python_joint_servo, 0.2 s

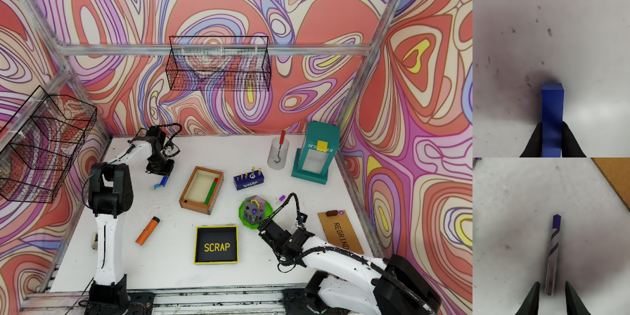R joints 44 62 23 -43 31 69, 172 -258 32, 44 -28 -85, -47 -88 4, 27. L joints -7 136 111 -54 2 7, 498 243 19, 17 -5 -98, -24 -97 1, 16. Camera -124 -49 874, 64 -2 -77, -3 -100 0
right.servo_j([0.776, 1.078, 0.407, -0.747, 0.548, 1.212])
right.gripper.move(0.027)
left.servo_j([-0.127, 2.368, 1.942, -0.951, 0.033, 0.128])
left.gripper.move(0.016)

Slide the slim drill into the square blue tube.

right.servo_j([0.889, 1.095, 0.392, -0.773, 0.675, 1.433])
right.gripper.move(0.028)
left.servo_j([-0.127, 2.380, 1.945, -0.950, 0.034, 0.128])
left.gripper.move(0.000)
